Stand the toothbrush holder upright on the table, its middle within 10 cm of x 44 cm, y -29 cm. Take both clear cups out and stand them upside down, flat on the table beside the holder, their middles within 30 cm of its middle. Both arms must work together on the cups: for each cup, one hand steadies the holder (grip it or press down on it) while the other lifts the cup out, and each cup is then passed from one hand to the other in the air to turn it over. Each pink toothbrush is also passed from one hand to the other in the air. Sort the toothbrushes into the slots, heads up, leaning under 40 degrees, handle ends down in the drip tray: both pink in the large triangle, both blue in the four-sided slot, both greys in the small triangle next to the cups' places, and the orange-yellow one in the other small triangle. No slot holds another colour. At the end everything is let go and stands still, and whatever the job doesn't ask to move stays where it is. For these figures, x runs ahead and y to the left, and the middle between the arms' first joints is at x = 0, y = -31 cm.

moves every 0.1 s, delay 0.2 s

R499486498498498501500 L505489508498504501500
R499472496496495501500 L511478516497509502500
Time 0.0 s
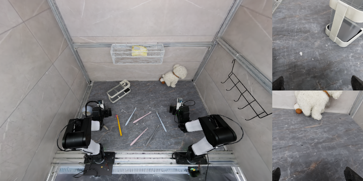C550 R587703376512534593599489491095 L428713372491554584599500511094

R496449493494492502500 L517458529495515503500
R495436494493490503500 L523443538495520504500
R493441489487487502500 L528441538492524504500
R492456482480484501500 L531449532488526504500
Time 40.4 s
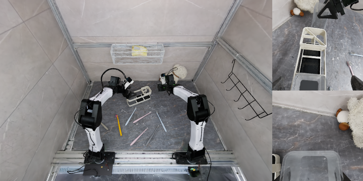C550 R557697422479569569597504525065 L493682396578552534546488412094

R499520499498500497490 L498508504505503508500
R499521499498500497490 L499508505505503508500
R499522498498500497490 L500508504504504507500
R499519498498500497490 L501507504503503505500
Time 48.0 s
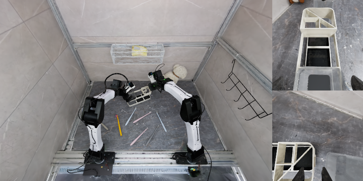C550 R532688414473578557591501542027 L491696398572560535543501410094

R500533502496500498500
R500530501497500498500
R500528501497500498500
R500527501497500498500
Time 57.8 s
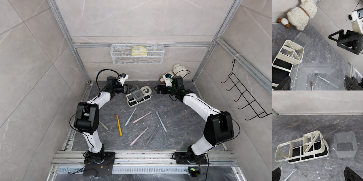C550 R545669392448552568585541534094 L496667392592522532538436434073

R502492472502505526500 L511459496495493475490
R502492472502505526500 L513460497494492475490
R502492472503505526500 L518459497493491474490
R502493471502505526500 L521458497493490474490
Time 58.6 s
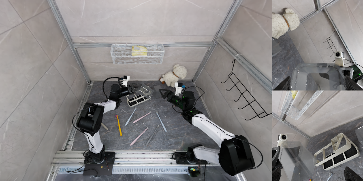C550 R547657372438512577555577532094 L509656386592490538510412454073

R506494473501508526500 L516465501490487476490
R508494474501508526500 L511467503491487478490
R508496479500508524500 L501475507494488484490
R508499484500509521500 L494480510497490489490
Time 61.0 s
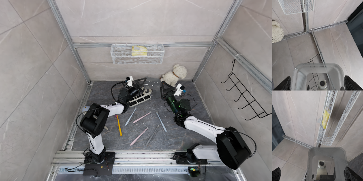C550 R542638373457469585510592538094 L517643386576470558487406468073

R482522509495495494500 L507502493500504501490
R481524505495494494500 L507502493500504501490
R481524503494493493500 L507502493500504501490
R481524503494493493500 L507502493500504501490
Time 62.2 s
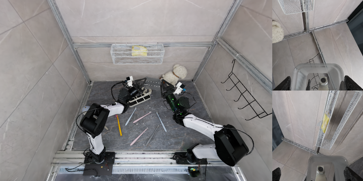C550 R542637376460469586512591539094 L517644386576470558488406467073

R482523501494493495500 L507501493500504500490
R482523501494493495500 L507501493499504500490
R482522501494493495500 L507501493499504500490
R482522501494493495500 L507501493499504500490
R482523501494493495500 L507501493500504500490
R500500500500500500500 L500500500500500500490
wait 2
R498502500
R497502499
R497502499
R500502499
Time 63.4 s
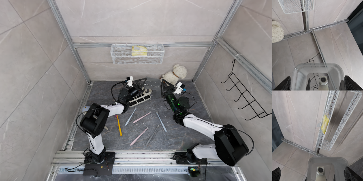C550 R543637376461469586512592539094 L518644386576470558488406467073

R503502498
R506505497499497498500
R506509497498495497500
R503516498496492496500 L497500503
R500526499493490494500 L494500506500497499490
R495531501492491493500 L493500507500496499490
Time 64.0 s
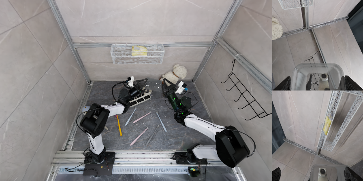C550 R545635376460467586511591540094 L519644384578470555487406467073

R491534502491492493500 L493500507500496499490
R485534504491494494500 L493500507499496499490
R480534505491495494500 L493500507500496499490
R480533505491495494500 L494500506500496499490
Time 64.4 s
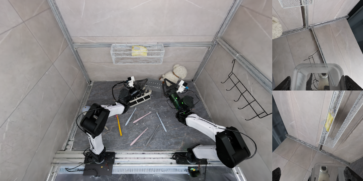C550 R545634375454467582510590542094 L520644384578470555487406467073

R478530505491496495500 L496499504500497499490
R479525504492496495500 L499499502
R478524504493496496500
R477525502493496495500
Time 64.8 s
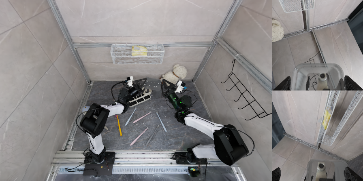C550 R543637377453469582510591540094 L518644386576470557488406468073

R475525502493495495500 L502500498
R474526501493494495500 L503500497
R473526500493493495500 L504500496
R474526498493493495500 L505500495
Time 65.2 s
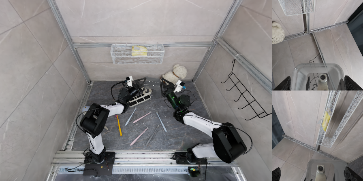C550 R542636378455469584511591540094 L517644387575470559488406468073

R475526497492492495500 L505500494501503501490
R475526497492492495500 L506500494501504501490
R475527497492491495500 L506500494501504501490
R476527497492491495500 L506500494501504501490
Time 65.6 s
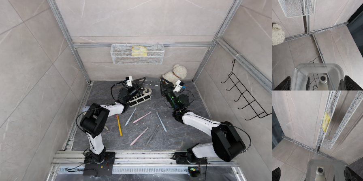C550 R542636379456468584512591540094 L516644387574470560488406467073

R476527497492491495500 L506501494500504501490
R476528497492491495500 L506501494500504501490
R477527496492491495500 L507501494500504501490
R477527496492491495500 L507501494500504501490
R477527496492491495500 L507501494500504501490
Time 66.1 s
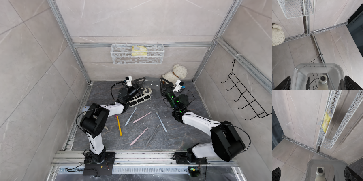C550 R541636379456468584512591540094 L516643388574470560488406467073

R477527496492491495500 L507501494500504501490
R477527496492491495500 L507501494500504501490
R477527496492491495500 L507501494500504501490
R500500500500500500500 L507501494500504501490
L507501494500504501490
L507501494500504501490
R498501500 L507501494500504501490
R502501499 L507501494500504501490
R506502498 L507501494500504501490
R509503496 L507501494500504501490
R512505494499499499500 L506501494500503501490
R513509492498497498500 L505501495500503501490
R512514491496496497500 L503502497
R509515494496496497500
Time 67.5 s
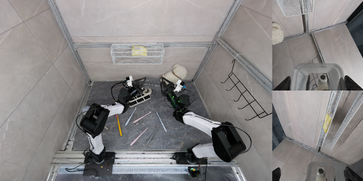C550 R543635379456467584511590541094 L517643386575469559488406467073

R506518496495497497500 L498501503
R505520497494497497500 L496501504
R505522497493497496500 L496501505
R505522497494497496500 L495500505
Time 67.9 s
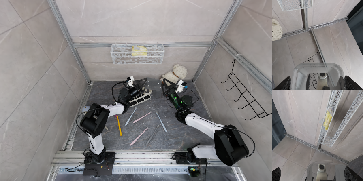C550 R544636377452468582510591541094 L519643385577470556487406467073

R504524497493497496500 L495499505500497499490
R504526497493496496500 L494499506500496499490
R504525498493497496500 L494498506500496499490
R504523499493498497500 L494498506500496499490
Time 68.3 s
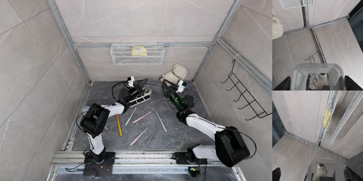C550 R545637376449470581510591541094 L519644384578471555488406468073

R504521500493500497500 L494498506500496499490
R504521500493500497500 L494497505500496498490
R505519500494501498500 L494497505500497499490
R506518500495501498500 L495498504501497499490
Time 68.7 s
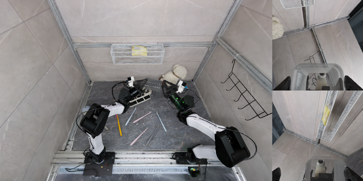C550 R544638375446471579510591540094 L519644385578471555488406468073

R508513502497503498500 L495498503
R511502503500505500500 L495498504
R510495503502506501500 L495499504
R509494503502505501500 L496499504
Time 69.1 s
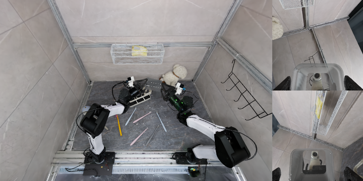C550 R542644374441479578510594534094 L519644385578471555487406468073

R508496503502505500500 L496500503
R506497503502504500500 L498500502
R505498502502503500500 L498500502
R503498501 L499501502
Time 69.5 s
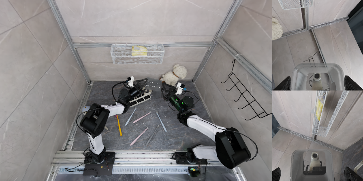C550 R544644374443478579511593534094 L519644385577470556487406467073

R501498500
R500497500
R499498499
hold
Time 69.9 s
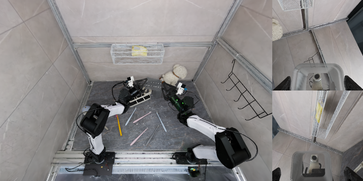C550 R545643375445477581512593534094 L519643385577470556487406467073

hold
hold
hold
hold
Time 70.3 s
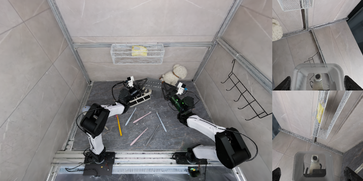C550 R545643375446476580512593535094 L519643385577470556488406467073

R495501501
R492501501
R489501503
R485500505
R482500507499501500500
R483496508
R488492507
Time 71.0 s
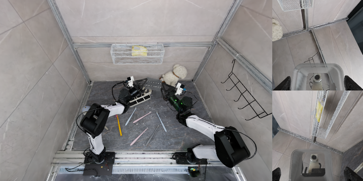C550 R543644375445477581512593534094 L519643385577470556488406467073

R491492507
R491494507501502501500
R488494507
R489494506
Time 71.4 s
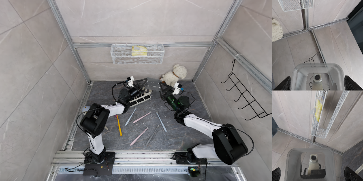C550 R539644376446477581512593534094 L519644385577470556488406467073

R490493505
R490492505
R491492505
R492493504
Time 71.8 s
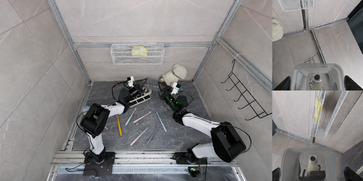C550 R537645377447478582513593533094 L519644385577470556488406467073

R495493503
R495493502
R495493503
R495493502
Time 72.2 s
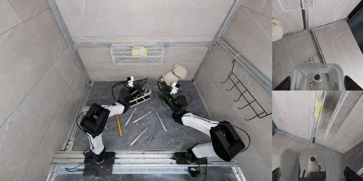C550 R536644377448478582513593533094 L519644385577470556488406467073

R495495502
R497498501
hold
hold
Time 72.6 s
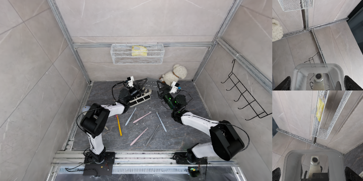C550 R535643378447476582512593535094 L519644385577470556488406467073

hold
hold
R500500500500501500460
R500501500500501500460
R500501500500500500460
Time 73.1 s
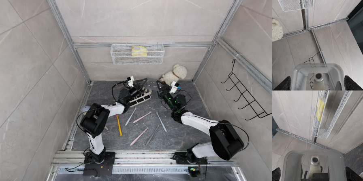C550 R535643378447476582512593535085 L519644385577470556488406467073

R500500499501500501460
R500500499501500501460
R500500499500500501460
hold
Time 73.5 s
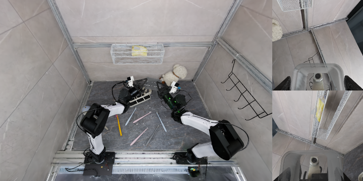C550 R535643378448476582512593535065 L519643385577469556487407466073

hold
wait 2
L500501500499500500522
L500501500499500500522
L500501500499500500520
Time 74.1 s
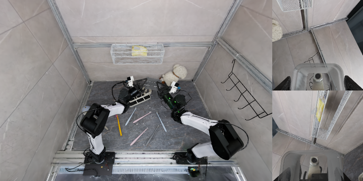C550 R535643378448476582512593535065 L519643385577469556487407466074

hold
hold
hold
R509504500500500498490 L491502502
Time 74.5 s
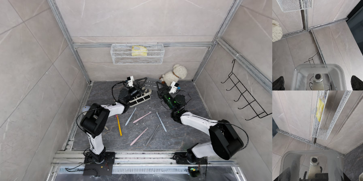C550 R535643378448476582512593534065 L519643385577469556487407466094

R518507500500500496490 L482503505
R524517502499500492490 L475507504497501503500
R529522504500499489490 L472511500495502506500
R521521503500498489490 L479511494495503506500
R515527504499496486490 L485510486494505508500
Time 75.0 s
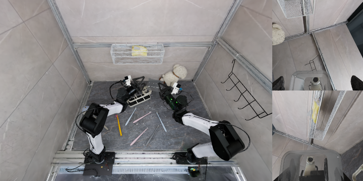C550 R540647379449480583515593532065 L513644389575471559489406468094

R512531506499495485490 L488511483494506510500
R515539510498496482490 L487517482492506512500
R511537509497497485490 L490516486494505511500
R510539508496496484490 L491520485492505512500
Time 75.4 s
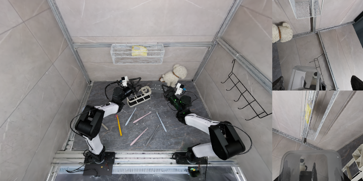C550 R548654381447486583525591532065 L507647387578480559494404474094

R511539508496496483490 L491524484491505514500
R516546511496497481490 L488527481489505516500
R518551512494497478490 L484530478487506518500
R517552511493496475490 L482536476485507521500
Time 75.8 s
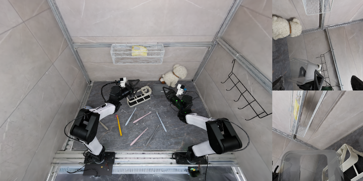C550 R552663384445495583537588530065 L504651385581493558504402482094

R513543508493496472490 L481543474483508523500
R509533507493495471490 L481546473482508524500
R506523507494495471490 L481542473482509523500
R506519505494495471490 L481537472483509523500
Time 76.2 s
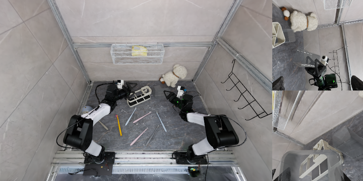C550 R558677387445513583556579525065 L497660381582516555522402496094

R507519503493496471490 L480534471483509523500
R509518502493498470490 L479534469482509522500
R510515502493498470490 L478535467482509522500
R512514502493499470490 L476538468481508522500
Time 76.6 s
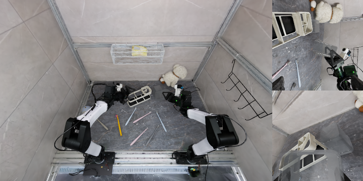C550 R559683389447532579573564523065 L491670376578543546543410510094

R510513501493498470490 L475541469480508523500
R509515500493497470490 L475544470479507524500
R509517499492498470490 L474545469479507524500
R510520500491498470490 L473544468479507524500
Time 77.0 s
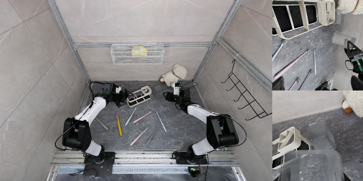C550 R563686390458548577588543521065 L485678369570564533561423520094

R510524500490498471490 L473541468480507524500
R512526500490499472490 L472539469480507524500
R511528499491499477490 L472538469480507523500
R509528499493499481490 L472537468479507523500
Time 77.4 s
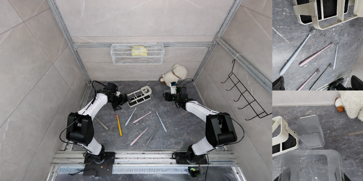C550 R564689391471561574596519521065 L478689363554582517577443528094

R507529500495499487490 L473536467479506523500
R504528500496499492490 L474532468480506522500
R502523500497499495490 L480523473484505517500
R501520499498499497490 L483518475486505515500
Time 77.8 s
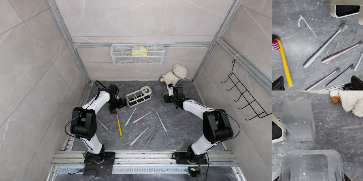C550 R566696391481569570598505521065 L471698358538593502587464532094

R500517500 L484515477487505513500
R499515500 L486515478487505513500
R499514500 L487514479487504511500
R499512499 L490510480489504509500
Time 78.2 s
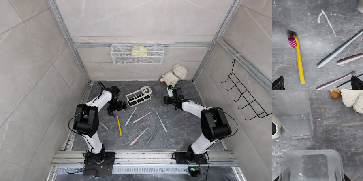C550 R567701391484570570598503521065 L465705354522597490593482532094

R499510499 L491507481490503507500
R499509499 L492506482491503507500
R499509498 L492508482490503507500
R499509498498499498490 L492509481489503507500
